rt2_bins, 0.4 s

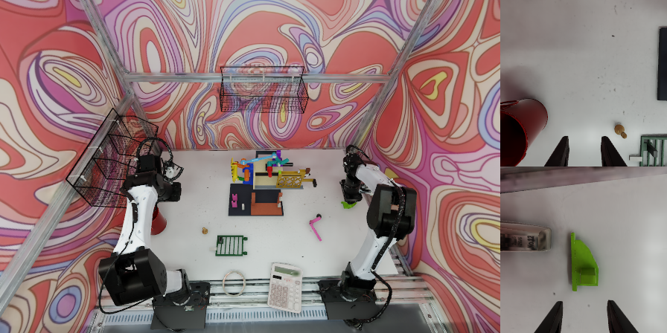R 358 -411 70, 1 -27 -96, -100 9 -3, 38. L 309 348 201, 40 -5 -91, -1 -100 5, 27. Camera -123 65 890, 64 -2 -77, -2 -100 1

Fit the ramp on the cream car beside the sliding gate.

0 128 125 117 128 130 129 149 128 128 128 128 128 128 178
